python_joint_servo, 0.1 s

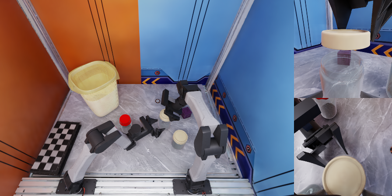R joints 7 102 96 -74 -28 -71, 347 -218 152, 10 49 -87, 99 -17 1, 69. L joints -51 135 60 77 7 0, 343 -155 41, 52 -85 5, -85 -52 -1, 70. Camera -126 -67 881, 64 0 -77, 0 -100 0
right.servo_j([0.127, 1.783, 1.674, -1.284, -0.495, -1.235])
right.gripper.move(0.069)
left.servo_j([-0.888, 2.348, 1.054, 1.343, 0.127, -0.002])
left.gripper.move(0.070)

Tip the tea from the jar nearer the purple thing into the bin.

right.servo_j([0.144, 1.798, 1.646, -1.241, -0.495, -1.233])
right.gripper.move(0.058)
left.servo_j([-0.888, 2.349, 1.052, 1.316, 0.128, -0.002])
left.gripper.move(0.059)
